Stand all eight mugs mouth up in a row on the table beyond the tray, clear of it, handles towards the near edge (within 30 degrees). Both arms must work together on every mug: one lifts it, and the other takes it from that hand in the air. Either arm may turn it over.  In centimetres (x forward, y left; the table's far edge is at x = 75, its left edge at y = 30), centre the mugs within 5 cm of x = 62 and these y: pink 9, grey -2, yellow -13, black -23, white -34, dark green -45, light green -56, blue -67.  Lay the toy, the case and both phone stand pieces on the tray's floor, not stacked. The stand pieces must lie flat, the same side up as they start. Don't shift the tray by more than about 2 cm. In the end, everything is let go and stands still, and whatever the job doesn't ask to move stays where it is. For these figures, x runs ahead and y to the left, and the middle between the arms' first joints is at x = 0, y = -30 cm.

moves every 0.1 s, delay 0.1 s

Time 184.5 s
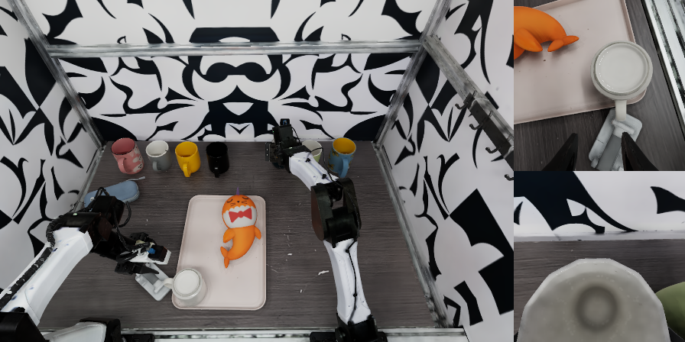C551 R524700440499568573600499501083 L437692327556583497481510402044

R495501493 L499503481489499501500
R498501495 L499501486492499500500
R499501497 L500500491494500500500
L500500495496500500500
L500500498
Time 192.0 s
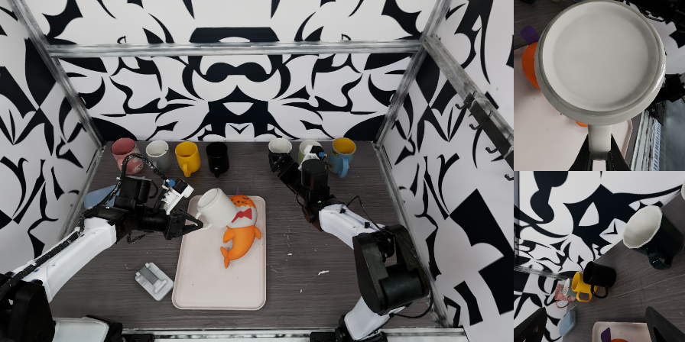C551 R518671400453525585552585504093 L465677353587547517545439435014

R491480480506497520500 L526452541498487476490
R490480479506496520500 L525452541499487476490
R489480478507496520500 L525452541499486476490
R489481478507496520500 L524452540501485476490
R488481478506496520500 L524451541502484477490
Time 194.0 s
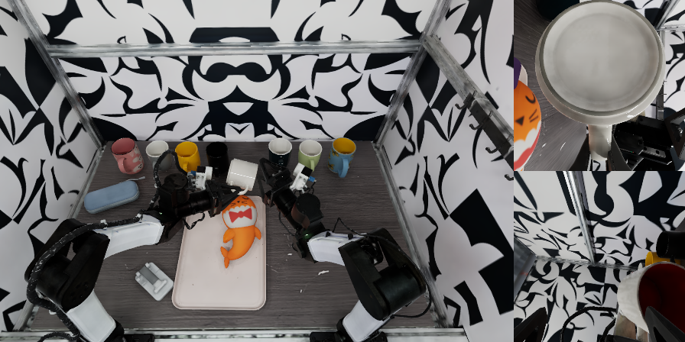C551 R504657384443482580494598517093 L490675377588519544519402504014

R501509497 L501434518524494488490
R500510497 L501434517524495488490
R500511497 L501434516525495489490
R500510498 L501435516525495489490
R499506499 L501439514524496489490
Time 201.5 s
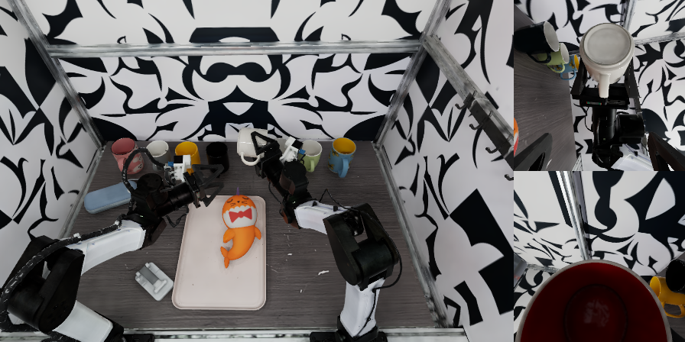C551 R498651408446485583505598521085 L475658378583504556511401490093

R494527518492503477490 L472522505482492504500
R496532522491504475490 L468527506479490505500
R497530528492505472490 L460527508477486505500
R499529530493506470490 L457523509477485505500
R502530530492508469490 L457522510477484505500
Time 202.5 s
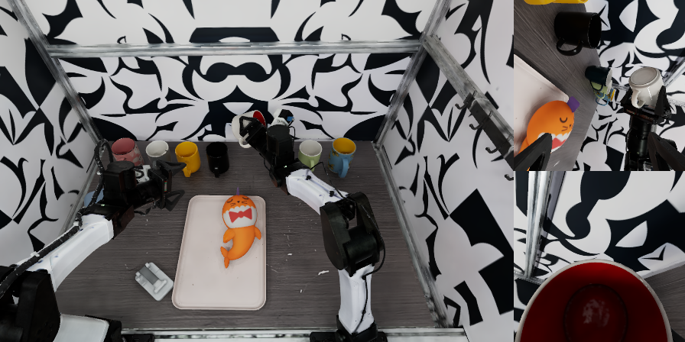C551 R496656428456516589561578516085 L445670384559543569517411541093

R504533522492507467490 L455522507476483505500
R503533521492507467490 L455525507475483506500
R501534519492506467490 L454530507474482506500
R500534517491506467490 L454533505473482506500
R500536514491505467490 L453532503473482506500
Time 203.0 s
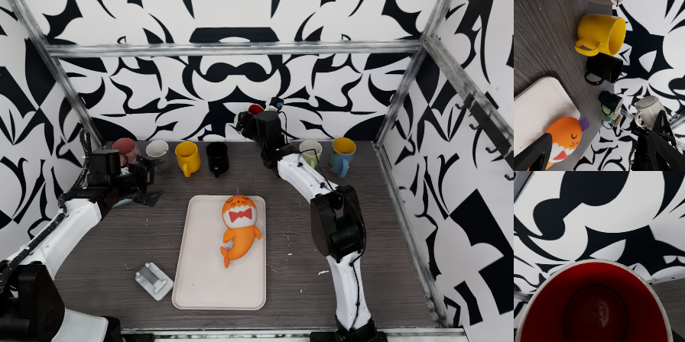C551 R496661440471529591584553510085 L429673388541562567512424564093

R501536513491505467490 L453531503473482506500
R502538510490505467490 L453530502474483505500
R503539509490505467490 L453531500473483505500
R502549502487503468490 L452531498473482505500
R500557497485501469490 L453531497473482506500
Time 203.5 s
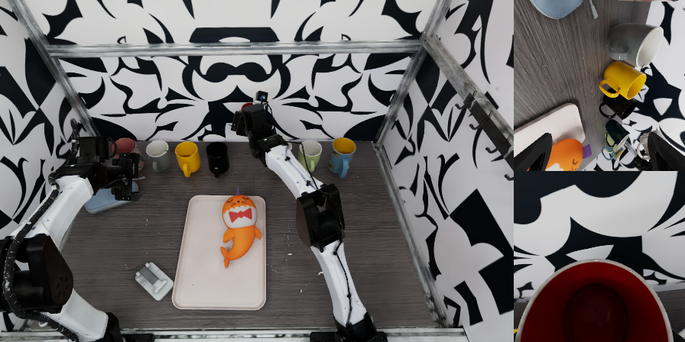C551 R495667448486538591597523506085 L411679393525580555501443582093

R498565488481499475490 L458530495475484505500
R496568482479497481490 L463528493476485504500
R495567477478497486490 L466527492477486504500
R497549480483498490490 L476523491482489503500
R498544481486499492490 L471524491481488503500
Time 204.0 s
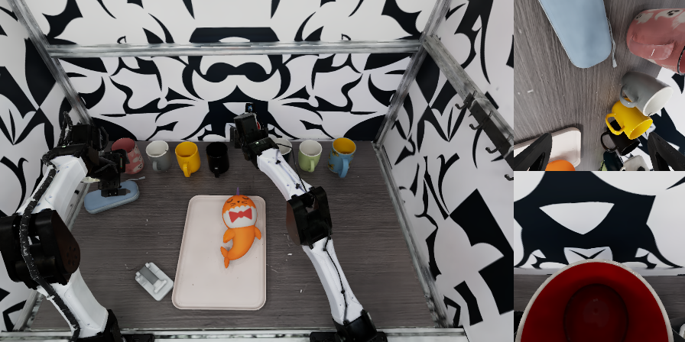C551 R493687446492555583600504507085 L398684395512590541490460591093

R499544482487499494490 L465527492478486504500
R500539483489499495490 L468524494481487504500
R500542483490499495490 L468527491480487504500
R500536484492500496490 L473526486480488503500
R499526486495500497490 L473523490481488503500
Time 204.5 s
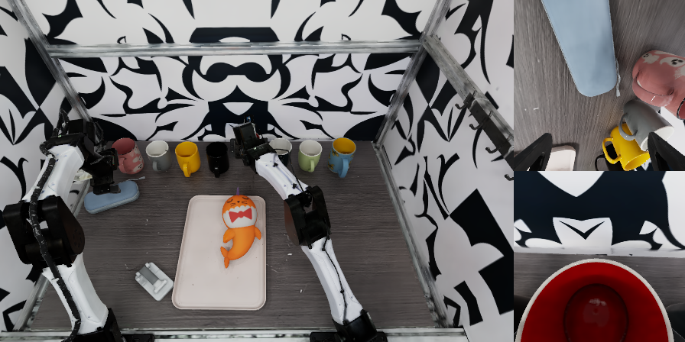C551 R494699443493562578600501508085 L388688398504595530480472594093

R499516488497500498490 L474523489482489503500
R498510489 L480523486483491502500
R498506489 L484521485485492502500
R498502489 L488520485487494502500
R499500489 L489519486487494502500
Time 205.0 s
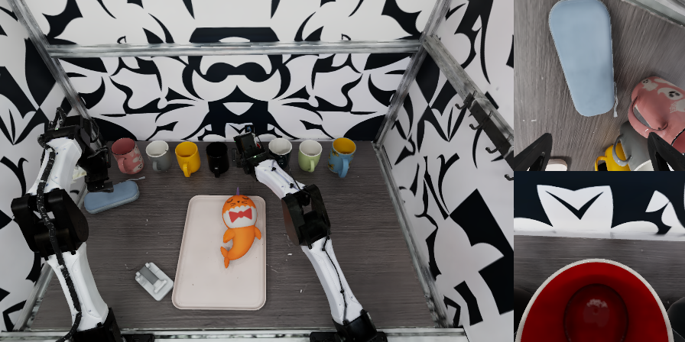C551 R494708441494564577600500508085 L381690399499598521473479594093

R499497488 L489519488488494501500
R500498487 L488519489488494501500
R500502485497500499490 L488519487488494501500
R500502486496500498490 L490518486489495501500
R500502486495500498490 L493517486490496501500
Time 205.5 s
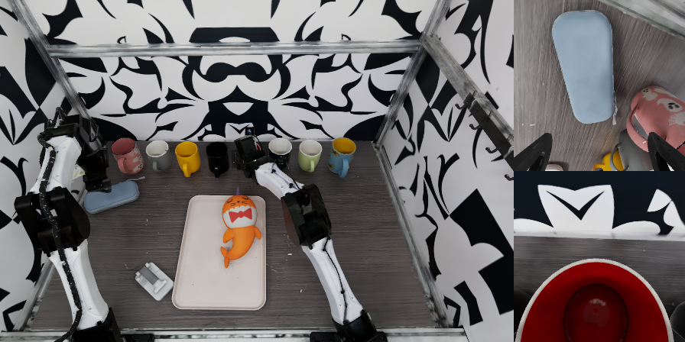C551 R494708442493561579600501508085 L378692399497598518470482594093

R500502485495500498490 L495516487490496500500
R500502486495500498490 L495516487490497500500
R501502486494500498490 L496516488491497500500
R501502485494500498490 L496516487491497500500
R501502486494500498490 L496515489492497500500
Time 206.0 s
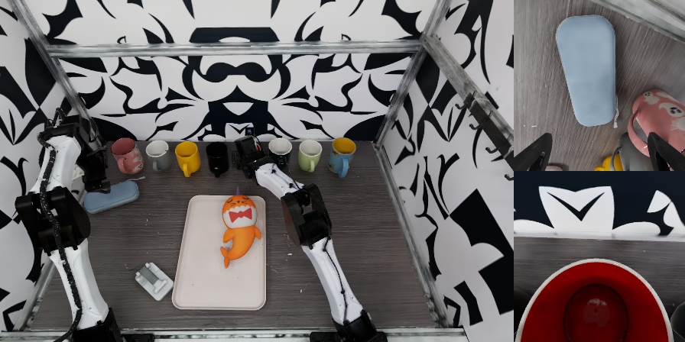C551 R494708441493561579600501508085 L378693398497599515469485594093

R501502487495500498490 L497510491494498500500
R501502491496501498490 L499505495497499500500
R502501495497501499490
R503501499 L501498500
R503501500 L501498501
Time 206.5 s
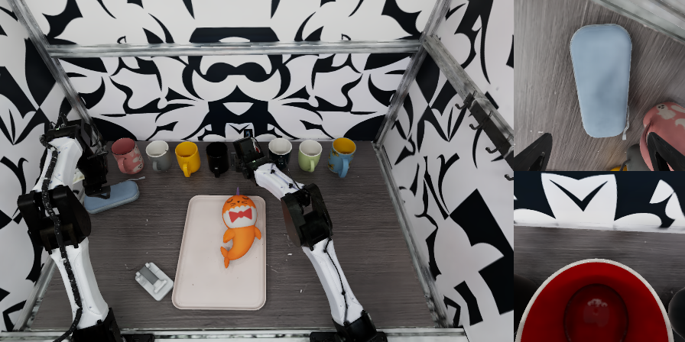C551 R493708438493564576600500509085 L377696396497600509467490594093

R502501501 L501498501
R502501501 L501498501
R502501501 L501498500
R502501501 L501498500
R502500502 L501498500
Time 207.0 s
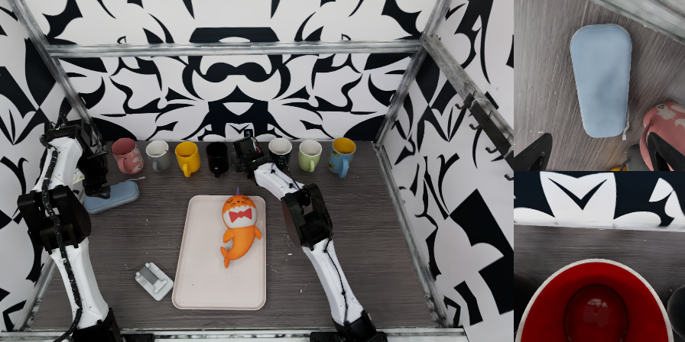C551 R494708438494565576600500509085 L377696396497600509467490594093

R502500502 L501498500
R501500502 L501498500
R500501502 L501498500
R499500502 L500498501
R500500502 L500497502
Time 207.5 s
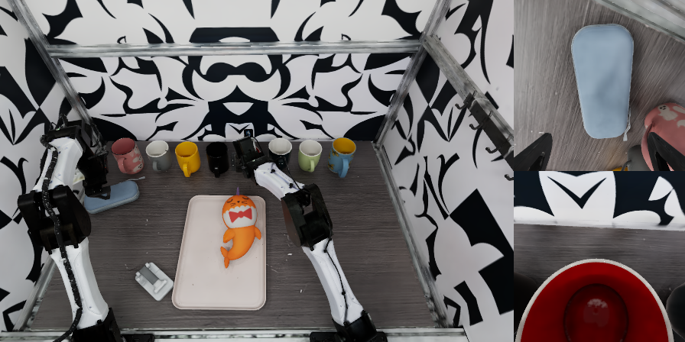C551 R494708437494565575600500509085 L377697395497600509467491594093

R500500502 L500496502
R500500502 L500497501
R499500502 L500497501
R499500502501500500514 L499500502
R500500502501500500510 L499504502500499500500
R500489496501500500508 L497511503500497500500
R501483487 L496518504500496500500
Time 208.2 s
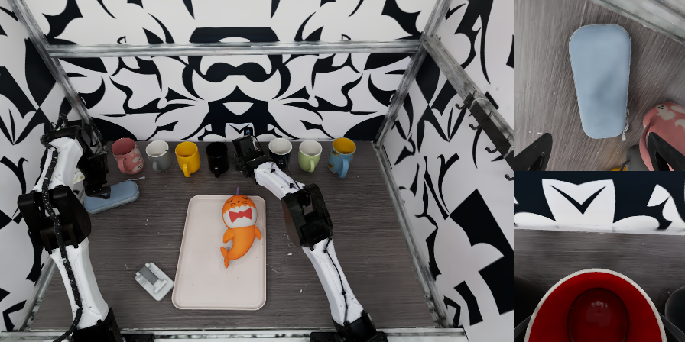C551 R493706439493563578600501508093 L377697396496599510467489594093

R502477475497498498500 L495523504499496500500
R501469467496496497500 L494526504499496500500
R499478469495495496500 L494522504499496500500
R493490462492490492500 L494526503498497500500
R491506454488484488500 L494529502498497500500
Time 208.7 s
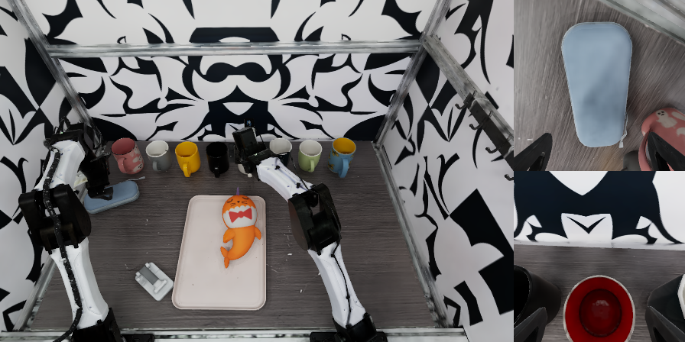C551 R493688434490558581599502510093 L376700398496599512464487592093

R493521455485484487500 L494529501497497500500
R491520451485481487500 L495533500497498500500
R489516448486478487500 L494533502497498500500
R492517454487481488500 L495532500497498500500
R489514451487478488500 L495530501497498500500
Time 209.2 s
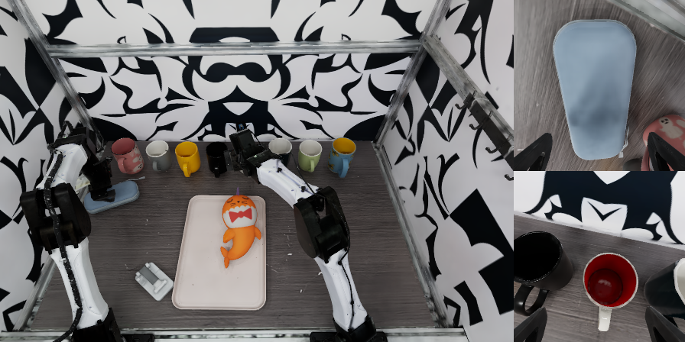C551 R490686421485566574596492528093 L376706398496599513463487592093

R489514447487476488500 L495531500496498500500
R493520451487480489500 L495528500496499499500
R492520448487478488500 L495529498496499499500
R491519445487476488500 L496529497496499499500
R494522450487479489500 L497527497496499499500
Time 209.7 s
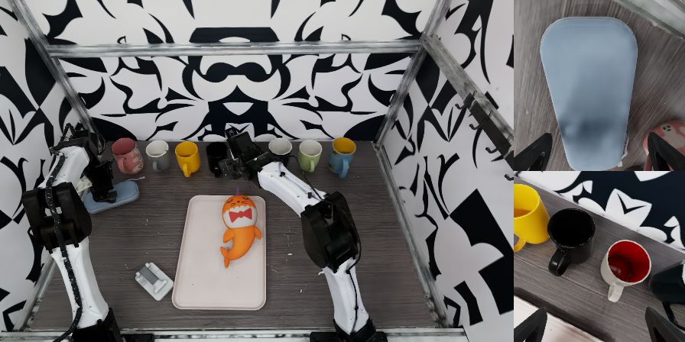C551 R486683409476570567587485547093 L375709399495599513463486592093

R494520446487478489500 L497524498496499499500
R494519443488476489500 L497523498496499499500
R497522448488479489500 L498523497495499499500
R496521445488478489500 L498523496495499499500
R495521442488476488500 L498522496495499499500
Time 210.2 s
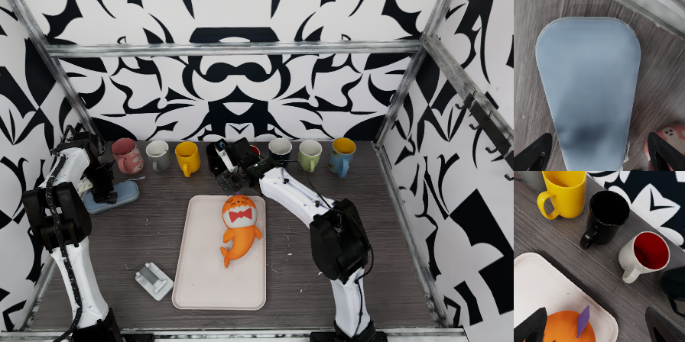C551 R483681397469574559573479565093 L375710399495599513463486592093

R499525447488479489500 L498521496495499499500
R498524443488477489500 L498521496495499499500
R500524440488476488500 L498518497496499499500
R501525447488479489500 L498510498
R501524443488477489500 L498501500
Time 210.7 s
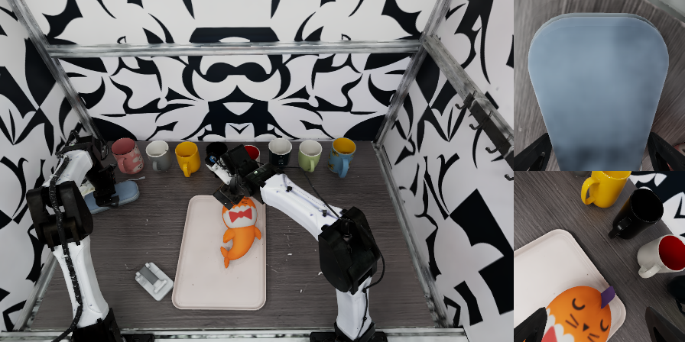C551 R480680383463579549555475580093 L375716398496600509462491592093

R502525440488476488500 L499497501
R505527445488479489500 L499497501
R504526441488477488500 L500497501
R505526439488476488500 L500497501
R507527446488479488500 L500498501
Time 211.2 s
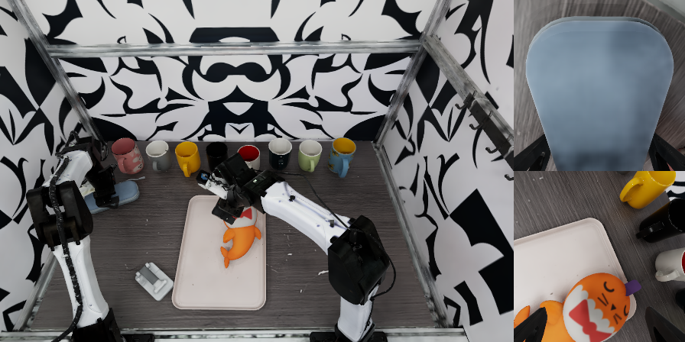C551 R478680370460582540534473590093 L375716398496600509462490592093

R507528441488478488500 L500498501
R509528439488476487500 L500498501
R510528444488479488500 L500498501
R510527441488477488500 L500498501
R511527439488476488500 L500498501
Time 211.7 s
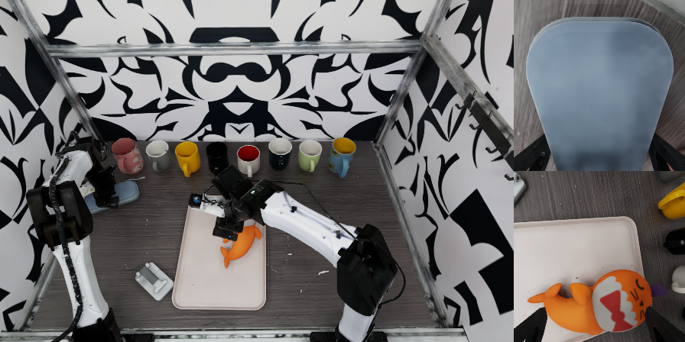C551 R477680356458586530511472595093 L375716398496600509462490592093

R512528445488479488500 L500498501
R513527441488478488500 L500498501
R514527439488476487500 L500498500
R515527444488479487500
R515526441488478487500
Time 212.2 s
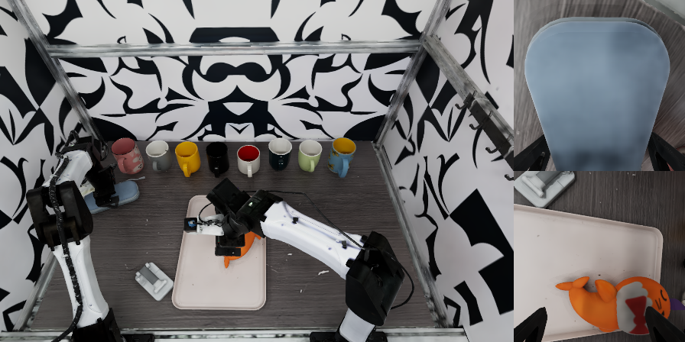C551 R475681342458589520486473595093 L374716399496600509462490592093

R517528439488476487500
R519528445488480487500
R519527441489478487500
R520526439489477486500
R520526445489480487500
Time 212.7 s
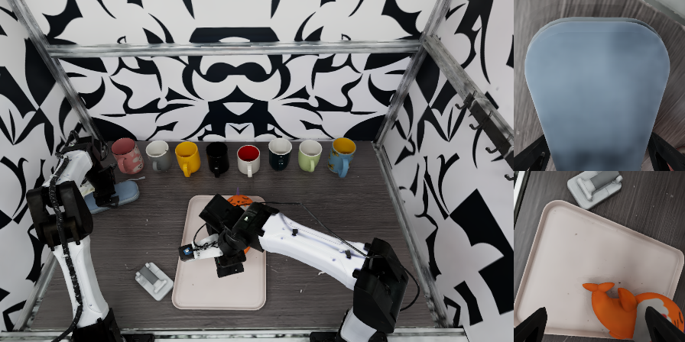C551 R475683329460591511464474590093 L374716399496600509462490592093

R521525443489478486500
R523526442489477485500
R524526448489480486500
R525526444489478485500
R527526443489477485500
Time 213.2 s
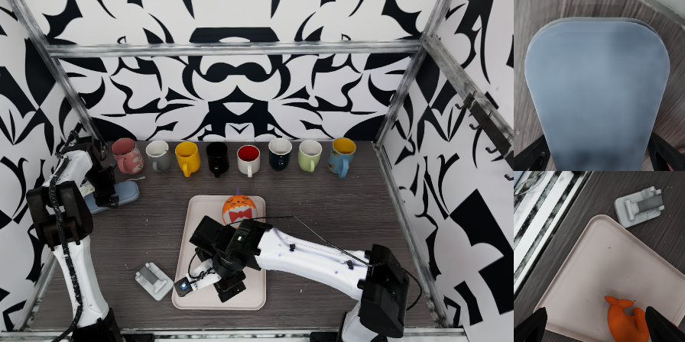C551 R474684315463593501443476579093 L374716399496600509462490592093

R526524449489480485500
R528525445489478485500
R529525444490477484500
R529524451490480485500
R530524448490479484500
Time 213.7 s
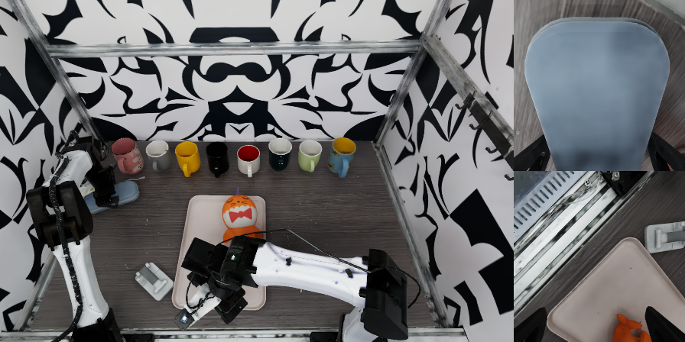C551 R473685299468594492424479562093 L374716399496600509462490592093

R532525447491477483500
R532524455491481483500
R532525450491479483500
R533526450492478482500
R532526458492481482500
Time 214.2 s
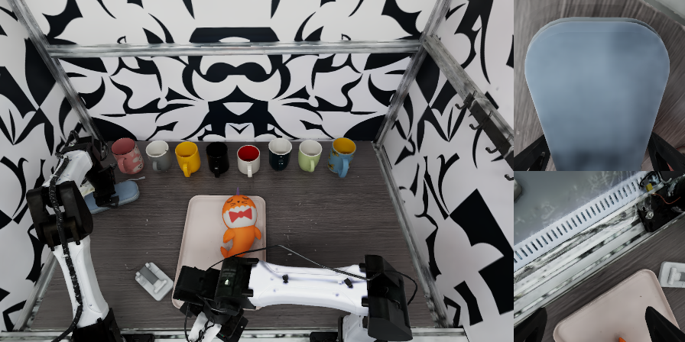C551 R474686286472595486412481544093 L374716399496600509462490592093

R533527453492479481500
R533528453493477481500
R531526461494481482500
R531524456494479482500
R531522456494478482500
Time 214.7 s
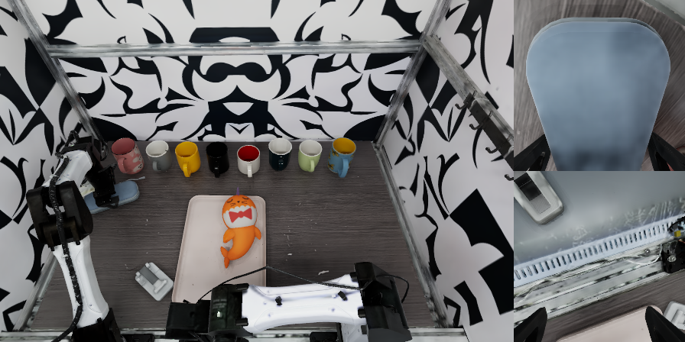C551 R476688272480596480404484521093 L375716399496599509462490592093

R530521463494482482500
R532522459495479482500
R533521460495479482500
R532521465496481482500
R533521467496482482500
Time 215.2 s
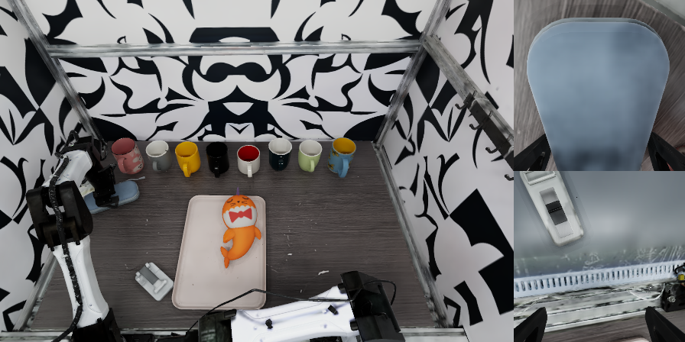C551 R476690257487596475401486498093 L375716398496599509462490592093

R533521473497484482500
R533520474497484482500
R533520476498486482500
R533520481498488482500
R533520485498490482500
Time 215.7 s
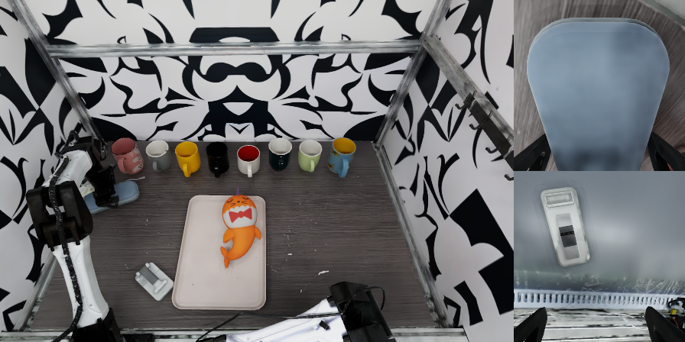C551 R476691248491596473403486482093 L375716398496599509462490592093

R533519488498491482500
R532519488499492482500
R532519488499492482500
R533520488499491482500
R533520490499492481500
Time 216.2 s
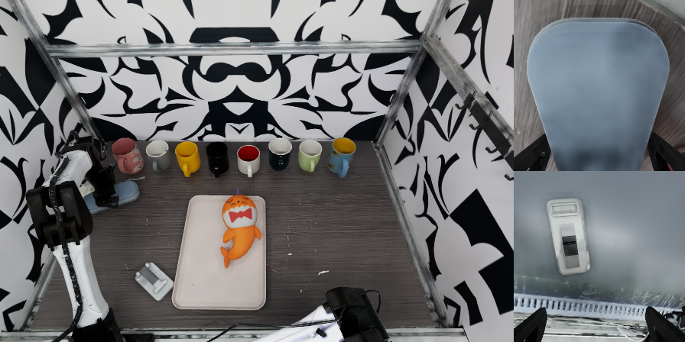C551 R477691244493596472404486475093 L375716398496599509462490592093

R533519493499494481500
R532518496500495482500
R532518497500496482500
R532518498500496482500
R532518498500497482500
R532518498500497482500
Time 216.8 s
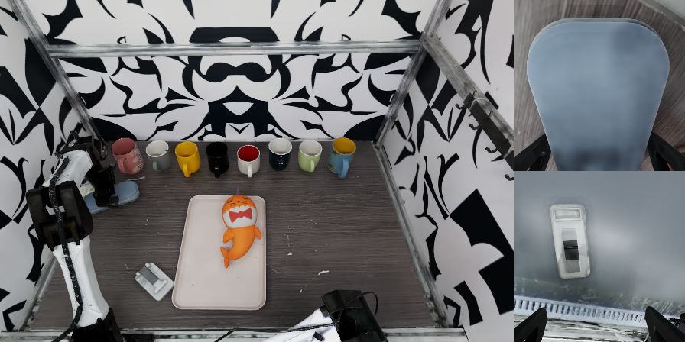C551 R477692243495596471405487472093 L375716398496599509462490592093

R530517499500497483500
R525512501500498487500
R520507503501499490500
R515504503501500493500
R509502503501500496500
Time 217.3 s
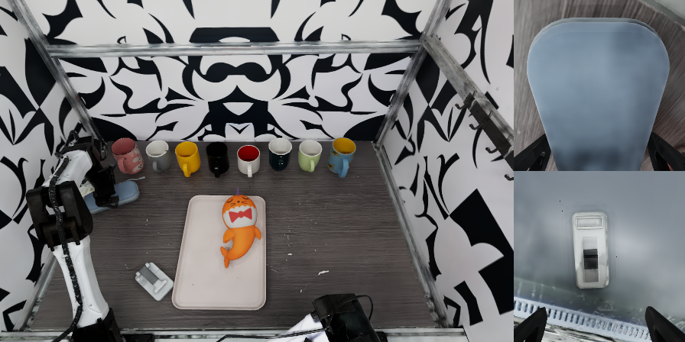C551 R484695242508595471405499470093 L375716398496599509462490592093

R505502502
R501501501
hold
hold
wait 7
R500505496504500502484 L500500500500500500460
